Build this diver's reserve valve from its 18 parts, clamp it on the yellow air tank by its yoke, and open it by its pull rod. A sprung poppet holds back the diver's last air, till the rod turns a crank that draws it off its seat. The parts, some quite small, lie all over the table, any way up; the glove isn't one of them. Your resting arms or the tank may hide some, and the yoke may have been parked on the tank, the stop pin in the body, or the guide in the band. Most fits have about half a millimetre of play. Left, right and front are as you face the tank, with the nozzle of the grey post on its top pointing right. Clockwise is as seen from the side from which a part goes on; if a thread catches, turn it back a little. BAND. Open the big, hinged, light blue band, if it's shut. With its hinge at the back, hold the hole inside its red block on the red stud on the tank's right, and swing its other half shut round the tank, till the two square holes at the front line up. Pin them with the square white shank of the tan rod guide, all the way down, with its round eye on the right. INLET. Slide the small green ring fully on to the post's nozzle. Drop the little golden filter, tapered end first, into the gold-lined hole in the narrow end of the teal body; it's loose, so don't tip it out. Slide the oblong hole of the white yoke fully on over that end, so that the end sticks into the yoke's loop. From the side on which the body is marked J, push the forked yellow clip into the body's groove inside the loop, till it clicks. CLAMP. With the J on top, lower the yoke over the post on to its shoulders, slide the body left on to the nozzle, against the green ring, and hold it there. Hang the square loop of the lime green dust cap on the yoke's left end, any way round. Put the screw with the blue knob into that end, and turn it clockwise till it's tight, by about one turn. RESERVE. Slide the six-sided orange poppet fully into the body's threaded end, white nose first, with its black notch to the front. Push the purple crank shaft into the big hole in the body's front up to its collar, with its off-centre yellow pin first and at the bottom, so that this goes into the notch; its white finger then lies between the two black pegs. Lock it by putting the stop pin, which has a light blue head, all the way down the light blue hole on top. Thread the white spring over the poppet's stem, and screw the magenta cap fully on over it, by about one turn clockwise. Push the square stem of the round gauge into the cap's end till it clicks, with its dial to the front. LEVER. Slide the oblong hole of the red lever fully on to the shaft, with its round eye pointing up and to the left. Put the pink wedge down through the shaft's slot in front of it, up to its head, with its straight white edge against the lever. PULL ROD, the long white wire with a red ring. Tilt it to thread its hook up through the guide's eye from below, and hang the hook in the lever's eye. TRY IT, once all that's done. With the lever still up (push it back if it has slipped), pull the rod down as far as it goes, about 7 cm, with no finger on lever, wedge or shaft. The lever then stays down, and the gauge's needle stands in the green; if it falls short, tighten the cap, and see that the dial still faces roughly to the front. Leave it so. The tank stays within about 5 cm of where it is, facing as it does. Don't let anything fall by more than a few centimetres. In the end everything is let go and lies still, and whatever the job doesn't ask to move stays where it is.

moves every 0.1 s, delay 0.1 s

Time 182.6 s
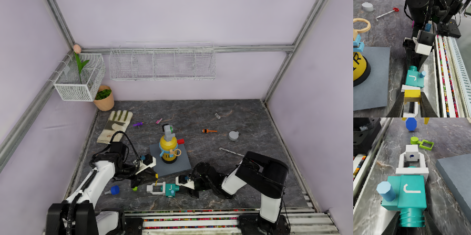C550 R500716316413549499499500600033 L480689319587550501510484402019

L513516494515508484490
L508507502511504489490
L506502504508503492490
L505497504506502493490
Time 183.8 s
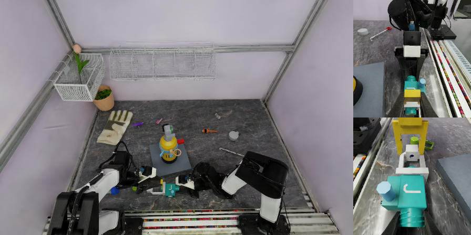C550 R500716316413549499499500600033 L485694317594534500500499400019

hold
hold
L498504500
L498507501499499501490
L497507502
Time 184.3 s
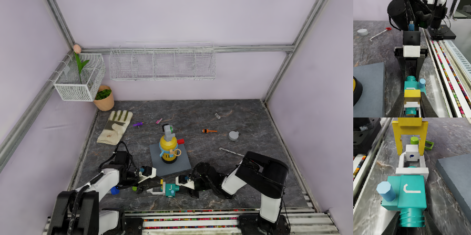C550 R500717316413549499499500600033 L485694317594534499500499400019

L497508502
L497508502
L496508502
L496508503
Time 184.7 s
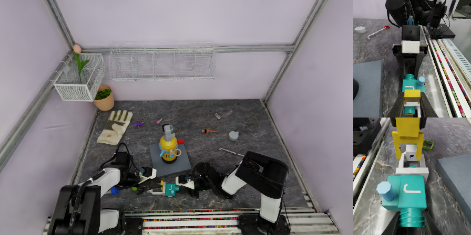C550 R500717316413549499499500600033 L484696316594534498499497400019

L496509504502498501490
L496508503
L497505503
L497503504
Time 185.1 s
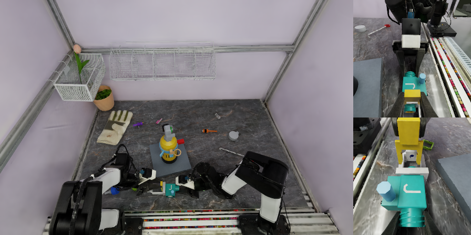C550 R500717316413549499499500600033 L484699317594534499499498400019

L498502503
L497502502
L497502502
L498501501
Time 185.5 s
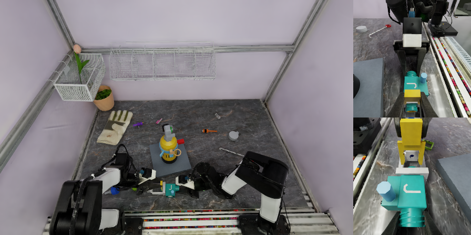C550 R500717316413549499499500600033 L484699317594534500500500400019

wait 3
L500503499498500501490
L500504499
L500506499
L500507499
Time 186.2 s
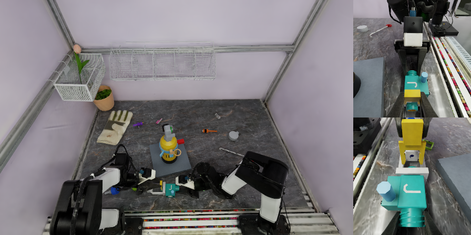C550 R500717316413549499499500600033 L483699317594534500500499400019

L501509500
L502509501
L502510501
L502510502
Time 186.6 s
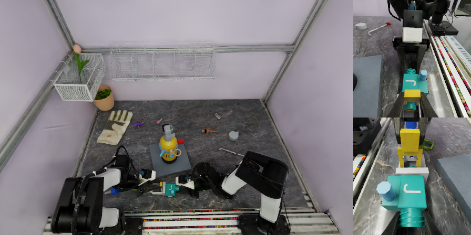C550 R500717316413549499499500600033 L483701317594534500501498400019

L502509502
L502509501
L502509500
L502509500
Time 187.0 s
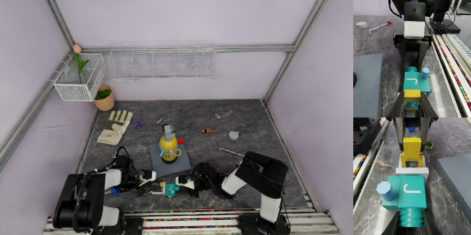C550 R500717316413549499499500600033 L484704317594534501502499400019

L501510500
L501511500
L500511499
L500513499499500503490
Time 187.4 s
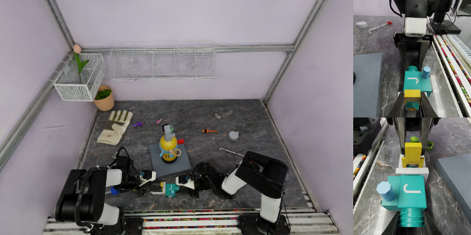C550 R500717316413549499498500600033 L484705318595532501502498400019

L499516498500501504490
L499517498500501505490
R498499500 L500500500500500500490
R498499500 L500500500500500500490
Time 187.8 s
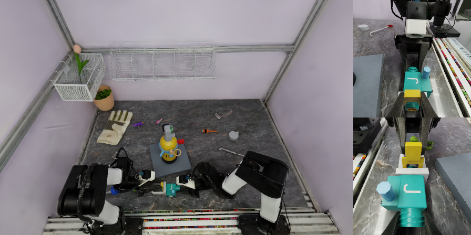C550 R501717317413548499498500600033 L484705318596528501502497400019

R498499500
R498499500
R498499500
R498499500 L501506498500501503490
R498499500 L500510498500501505490
R498499500 L499516497499500508490
R498499500 L498521496498500511490
R498499500 L498528495498500514490
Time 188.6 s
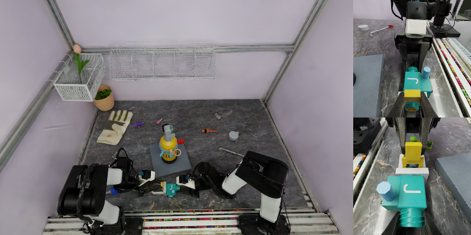C550 R501717317413548499498500600033 L484705318596528501502497400019

R498499500 L497533494497501517490
R498499500 L497533494498501517490
R498499500 L496533494497501517490
R498499500 L495532494497501517490
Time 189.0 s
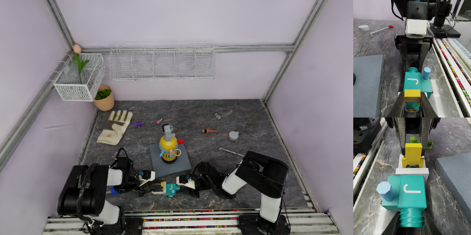C550 R501717317413548499498500600033 L484705318596527502503497400019

R498499500 L495532494497501517490
R498499500 L495532494497501518490
R498499500 L497527495498501515490
R498499500 L498522497499501512490
R498498500 L500517497500502509490
R498498500 L503512498501503506490
R498498500 L502512498501503507490
R498498500 L502512498501503507490
R498498500 L502512498501503507490
R498498500 L502512498501502507490
R498498500 L502512498501502507490
R498498500 L502512498501503507490
R498498500 L502512498501503506490
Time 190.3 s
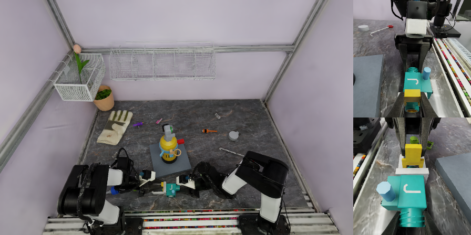C550 R501717317413548499498499600033 L485705318596527502502497400019

R498498500 L502512498501502506490
R498498500 L498519496499501511490
R498498500 L494525494497499515490
R498498500 L492532492496499519490
R498498500 L489539491495498523490
R498498500 L489539492494498523490
R498498500 L489538492494498522490
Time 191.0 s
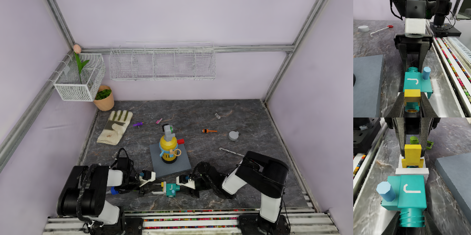C550 R501717317413549499499499600033 L485705318596528502502499400019

R498498500 L490538492494498521490
R498498500 L491538493495498521490
R498498500 L492538493495498520490
R498498500 L492538494495499519490
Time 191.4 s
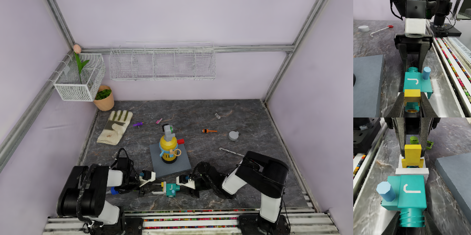C550 R501717317413549499499499600033 L485705318596528502503499400019

R498498500 L493538494496499519490
R498498500 L493537494496499518490
R498498500 L495530495498500515490
R498498500 L497523497499500512490
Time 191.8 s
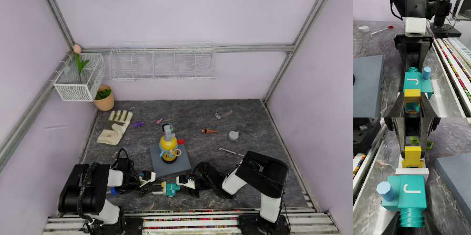C550 R501717317413549499498499600033 L485706318596526502502499400019

R498498500 L499516497500501508490
R498498500 L502510498501502505490
R498498500 L502510498501502505490
R498498500 L502510498501502505490
R498498500 L502511498501502505490
R498498500 L502511498501502505490
R498498500 L502511498501502505490
R498498500 L502510498501502505490
R498498500 L501510498501502505490
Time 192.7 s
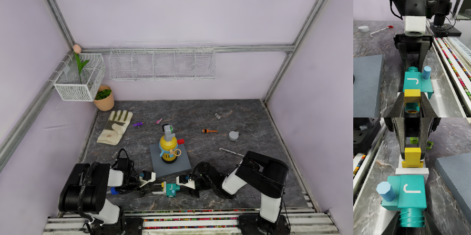C550 R501717317413549499499499600033 L485706318596527502502499400019

R498498500 L501510498501502505490
R498498500 L501508498500502504490
R498498500 L501506498500501503490
R498498500 L501505499
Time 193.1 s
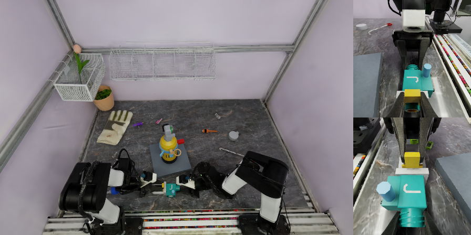C550 R501717317413549499499500600033 L485708318596530501501500400019

R498498500 L501503499
R498498500 L501503499
R499499500 L501503499
R500500500 L501503499
L500503499499501501514
L500503499499501501514
L501503499499501501512
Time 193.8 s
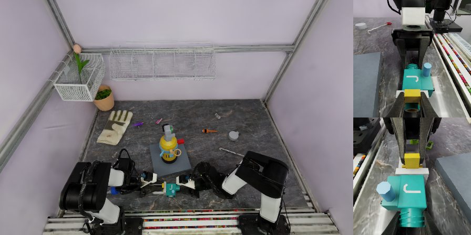C550 R501717317413549499499500600033 L485709317595530501500500400025

R501502499 L500499501
R501502499
R501502499
R501502499 L489492499
R501502499 L478486496499501500500
R501502499 L471482509496494501500
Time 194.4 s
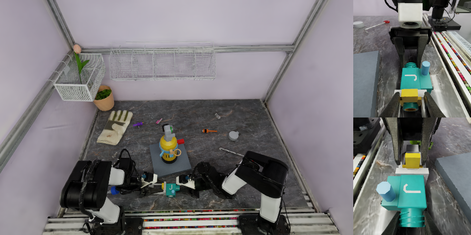C550 R501717317412548499499500600033 L484708318595532500500501400031

R501501499 L470481516494489502500
R501502499 L469473528493479504500
R501502499 L466463544495471507500
R503498497499499496490 L460447550497463505500
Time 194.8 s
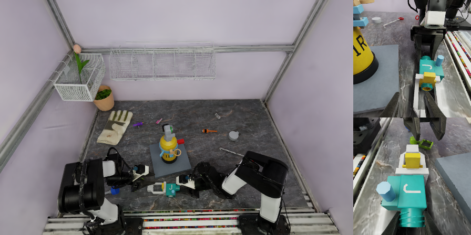C550 R501717317412548499499500600033 L474703326592537513514500401031

R505495496497498494490 L456439550497458502500
R503481497498496494490 L454433541497457496500
R500469499499494495490 L454428533499457492500
R495448504501492499490 L462434522502464491500
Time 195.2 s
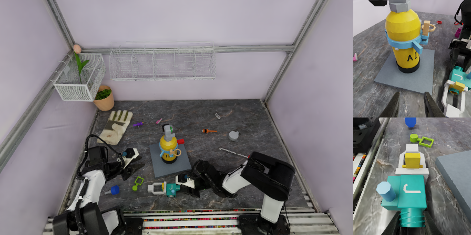C550 R502715316416554497499503600033 L460685340577541549552505415031

R488426509504491504490 L469442513504471490500
R484404512508488510490 L479457507503479491500
R482388514512487516490 L483467504503484492500
R487380511513485518490 L489476504503490495500
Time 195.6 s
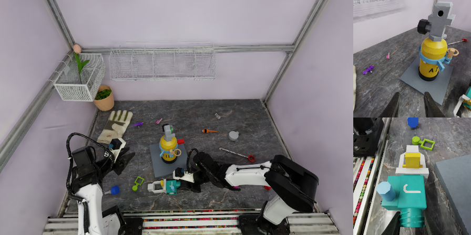C550 R501703318421561492496507600033 L452670343562535571575502433031

R494378506513484518490 L492482504504494497500
R502378503512482516490 L494485505504496499500
R508378501513481516490 L495486504505497501500
R513382510512480514490 L495487504506498501500
